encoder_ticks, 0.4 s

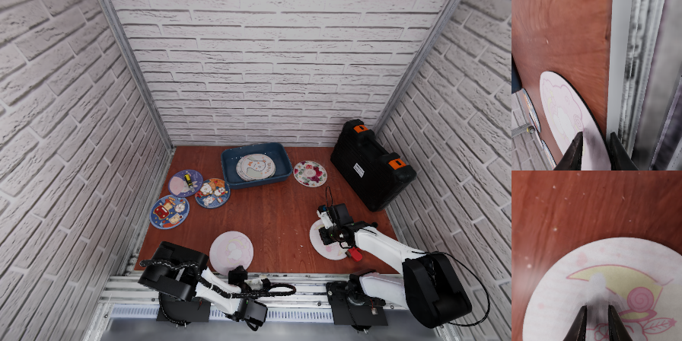R joints 17 69 25 -24 0 -3, 224 -239 17, 34 10 -94, 33 -94 2, 20. L joints -105 95 32 -41 -45 -21, 69 118 8, 72 -3 -69, -69 -1 -72, 26. Camera -127 59 886, 63 1 -78, 2 -100 1
2237,2835,2336,1771,2043,2013,20,848,3124,2413,1584,1539,1810,26

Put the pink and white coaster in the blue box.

2247,2834,2335,1769,2048,2025,20,840,3107,2395,1590,1537,1802,27
